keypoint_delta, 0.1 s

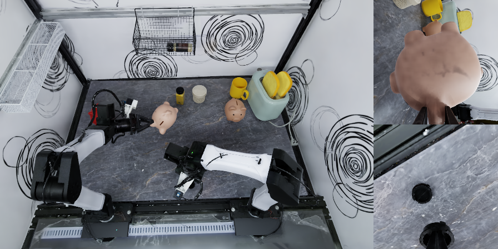R 3 809 233, -10 99 3, -89 -10 44, 1. L -161 733 442, 91 29 30, 35 -92 -18, 20. Camera 915, 0 86 51, 100 0 0

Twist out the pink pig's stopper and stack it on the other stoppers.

R502517498522498493530503490 L498503519486534514501497496
